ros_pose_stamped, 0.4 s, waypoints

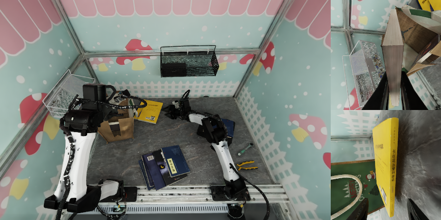R 540 49 57, 29 89 -36, -10 -34 -93, 54. L 308 307 414, 79 17 -58, -43 -52 -74, 14. Camera -129 47 890, 64 0 -77, -1 -100 0
right_pose: {position: {x: 0.5396, y: 0.0486, z: 0.0567}, orientation: {x: -0.814, y: 0.123, z: -0.094, w: 0.560}}
right_gripper: {position: 0.0539}
left_pose: {position: {x: 0.3083, y: 0.3073, z: 0.4142}, orientation: {x: -0.796, y: 0.398, z: -0.358, w: 0.283}}
left_gripper: {position: 0.0139}

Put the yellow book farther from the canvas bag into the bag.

right_pose: {position: {x: 0.5391, y: 0.0486, z: 0.0370}, orientation: {x: -0.820, y: 0.136, z: -0.089, w: 0.549}}
right_gripper: {position: 0.0540}
left_pose: {position: {x: 0.2968, y: 0.3429, z: 0.4213}, orientation: {x: -0.817, y: 0.378, z: -0.348, w: 0.262}}
left_gripper: {position: 0.0000}
